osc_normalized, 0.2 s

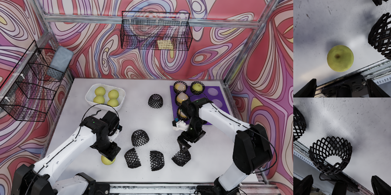R 197 -172 110, -33 6 -94, 62 -74 -27, 95. L 154 224 119, -1 0 -100, -51 -86 0, 81. Camera -121 54 886, 62 -2 -78, 1 -100 3

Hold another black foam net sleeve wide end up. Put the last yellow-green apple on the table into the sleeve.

[-0.027, 0.011, -0.001, -0.005, 0.016, -0.001, -1.00, 0.000, 0.000, 0.000, 0.000, 0.000, 0.000, -0.69]
